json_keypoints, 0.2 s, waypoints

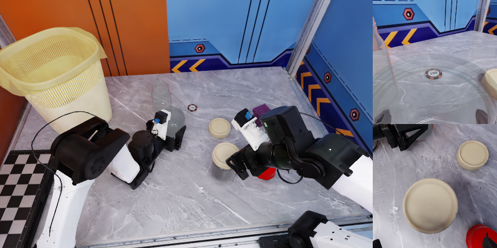R 212 -176 172, 55 33 -77, 52 -86 0, 93. L 423 -2 56, 81 -58 -8, -58 -81 0, 83. Camera -108 13 714, 62 -7 -78, -11 -99 1
{"right": {"points": [146.0, -215.6, 264.5, 182.5, -127.9, 172.0, 240.6, -224.6, 172.0]}, "left": {"points": [325.5, 67.9, 66.0, 392.6, -43.6, 55.9, 452.6, 40.0, 56.0]}}

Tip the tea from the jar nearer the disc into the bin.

{"right": {"points": [146.0, -215.6, 264.6, 182.5, -127.7, 172.0, 240.9, -225.0, 172.2]}, "left": {"points": [323.0, 69.1, 65.7, 401.1, -26.9, 56.7, 438.2, 23.8, 57.0]}}
